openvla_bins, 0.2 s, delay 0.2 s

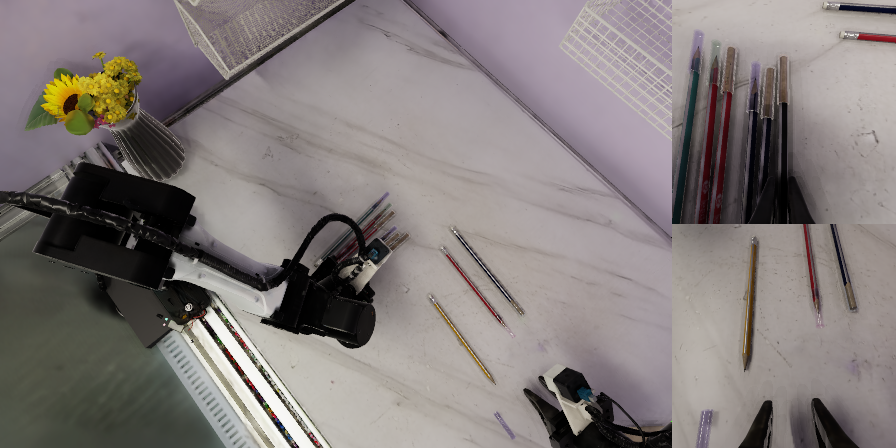R 326 267 693, -40 -35 85, 83 -54 18, 28. L 49 89 773, 51 -23 83, 66 73 -21, 5. Camera 779, 0 -30 -96

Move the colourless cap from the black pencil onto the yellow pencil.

128 128 128 128 128 128 78 127 122 111 128 127 128 0
